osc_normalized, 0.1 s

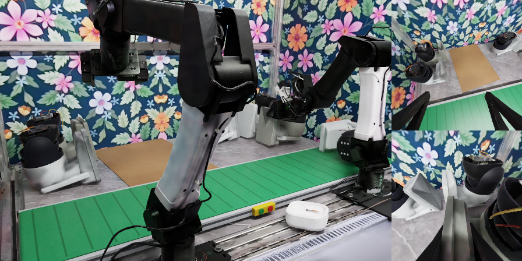R 455 -382 129, 92 -7 -40, -14 -98 -15, 39. L 334 294 315, 79 -22 -58, -27 -96 0, 96. Camera -436 544 411, 81 -51 -27, -53 -85 1

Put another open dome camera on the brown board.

[-0.017, 0.047, 0.135, -0.065, -0.025, 0.009, 1.00, 0.000, 0.000, 0.000, 0.000, 0.000, 0.000, -1.00]
